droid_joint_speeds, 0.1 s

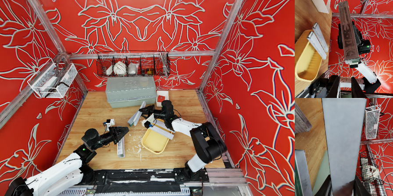R joints 25 90 45 32 -48 -89, 327 -18 211, 29 94 -15, 22 8 97, 32. L joints -34 46 14 28 29 -90, 200 67 218, 45 -89 -8, 6 -6 100, 16. Camera -134 -63 859, 67 0 -74, -3 -100 -3

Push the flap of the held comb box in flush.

[-0.04, 0.38, 0.07, 0.68, -0.35, -0.03, 0.72, -0.09, 0.22, 0.07, 0.14, -0.03, -0.03, 0.84]
